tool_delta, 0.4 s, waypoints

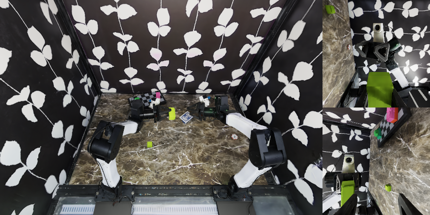R 186 682 540, -87 36 33, 39 92 4, 59. L 54 649 504, 99 -1 13, -1 -100 2, 31. Camera 884, 1 77 64, 100 -2 0

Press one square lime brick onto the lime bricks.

R574584470447496470501 L500500500500500500486
